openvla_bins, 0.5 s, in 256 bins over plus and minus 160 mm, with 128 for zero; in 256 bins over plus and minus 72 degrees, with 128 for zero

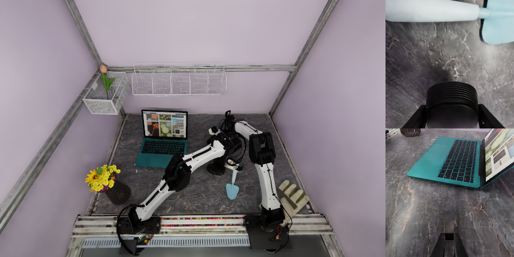R 105 86 1005, -88 41 25, -17 -76 62, 13. L 141 225 885, -1 64 77, -27 73 -62, 58. Camera 900, 0 -63 -78

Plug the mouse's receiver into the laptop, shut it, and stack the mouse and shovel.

70 139 145 129 128 127 0 47 103 126 128 128 129 51
